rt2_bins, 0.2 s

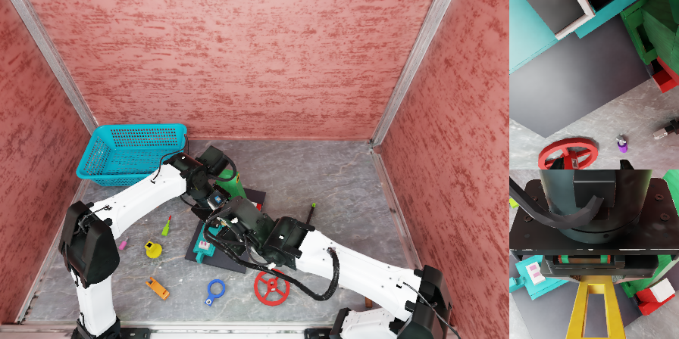R 235 -15 223, 60 40 -70, 71 -67 21, 58. L 300 20 136, -2 -33 -94, 70 -68 22, 32. Camera -123 -66 882, 63 -1 -78, 0 -100 1

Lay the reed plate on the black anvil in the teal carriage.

0 129 129 127 128 128 128 114 128 128 128 128 128 128 183
